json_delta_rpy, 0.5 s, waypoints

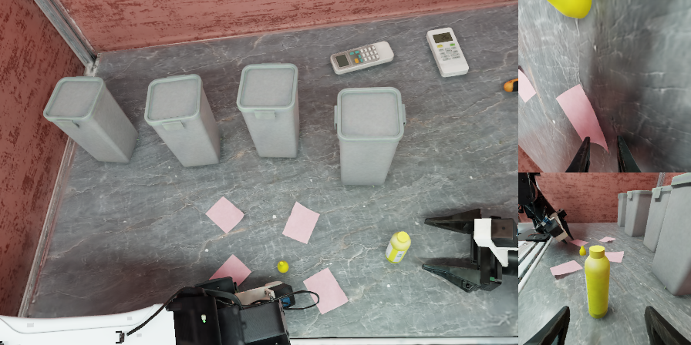R 212 -155 58, 17 98 -7, 99 -17 3, 71. L 123 183 18, 48 15 -87, -83 -25 -50, 22. Camera 8 4 697, 46 18 -87, 8 -98 -16

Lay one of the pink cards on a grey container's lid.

{"right": {"position": {"x": -2.4, "y": 46.8, "z": -23.7}, "rotation": {"roll": 0.3, "pitch": 2.4, "yaw": 12.5}, "grip": 0.76}, "left": {"position": {"x": -0.1, "y": 0.0, "z": 0.0}}}
